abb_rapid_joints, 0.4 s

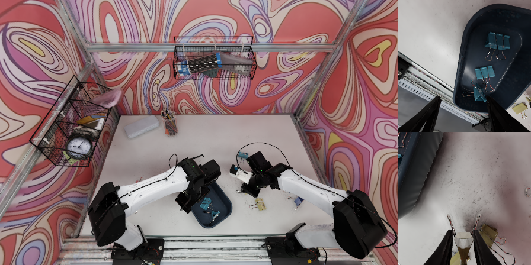R joints 30 79 44 -37 -8 -28, 231 -145 60, 20 28 -94, 85 -52 3, 30. L joints -56 88 71 -73 0 -100, 145 85 123, -1 1 -100, 70 -72 -1, 69. Camera -124 63 884, 64 0 -77, -1 -100 0
T_ROB_R: MoveAbsJ [29.9,79.0,43.8,-36.8,-8.1,-28.0], vmax, fine, tool0;
T_ROB_R: g_MoveTo 29.9;
T_ROB_L: MoveAbsJ [-56.2,88.3,70.6,-72.7,-0.1,-99.7], vmax, fine, tool0;
T_ROB_L: g_MoveTo 68.9;

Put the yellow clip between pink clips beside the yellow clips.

T_ROB_R: MoveAbsJ [30.4,79.9,41.5,-33.9,-7.7,-27.2], vmax, fine, tool0;
T_ROB_R: g_MoveTo 8.8;
T_ROB_L: g_MoveTo 68.8;
